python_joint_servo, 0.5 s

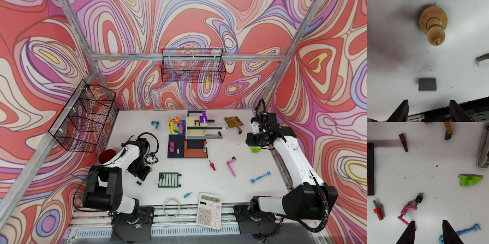R joints -3 77 71 -60 -3 -2, 306 -312 198, 41 4 -91, -1 -100 -5, 31. L joints -7 85 49 -66 -5 23, 178 292 57, -21 11 -97, -50 -86 1, 47. Camera -123 65 890, 64 -2 -77, -2 -100 1
right.servo_j([-0.049, 1.341, 1.248, -1.041, -0.056, -0.029])
right.gripper.move(0.031)
left.servo_j([-0.129, 1.480, 0.858, -1.161, -0.093, 0.397])
left.gripper.move(0.047)

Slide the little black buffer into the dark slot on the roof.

right.gripper.move(0.032)
left.servo_j([-0.113, 1.491, 0.762, -1.040, -0.094, 0.423])
left.gripper.move(0.048)
